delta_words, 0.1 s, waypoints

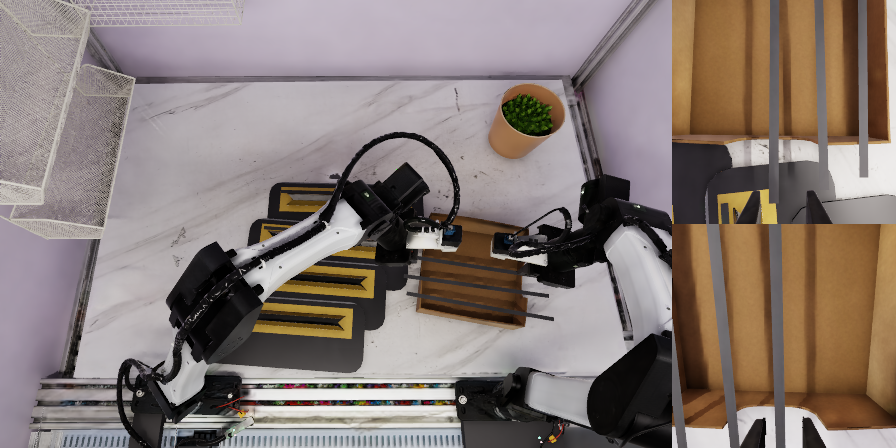R 358 764 194, -24 97 4, 17 0 99, 22. L 148 765 220, 51 85 -11, -16 -3 -99, 21. Camera 863, 0 94 34, 100 0 0

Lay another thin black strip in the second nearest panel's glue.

R left 1 up 1 near 2 tipaway 0 open 1 L right 2 up 4 away 4 tipaway 1 tipright 1 open 1
